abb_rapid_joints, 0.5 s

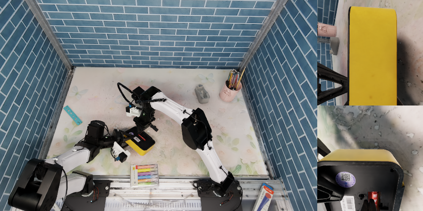R joints 46 135 120 -77 -30 -5, 258 75 77, -39 34 -86, 65 -55 -51, 0. L joints -14 71 15 12 47 107, 216 121 63, 28 -83 -48, -44 34 -83, 41. Camera -98 -5 909, 52 -2 -85, 0 -100 2
T_ROB_R: MoveAbsJ [45.8,135.2,120.1,-77.0,-30.4,-5.3], vmax, fine, tool0;
T_ROB_R: g_MoveTo 0.0;
T_ROB_L: MoveAbsJ [-14.3,71.0,15.0,12.3,47.1,107.1], vmax, fine, tool0;
T_ROB_L: g_MoveTo 40.8;

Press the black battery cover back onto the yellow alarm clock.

T_ROB_R: MoveAbsJ [44.4,128.1,113.2,-74.0,-15.2,-5.7], vmax, fine, tool0;
T_ROB_R: g_MoveTo 21.0;
T_ROB_L: g_MoveTo 0.0;
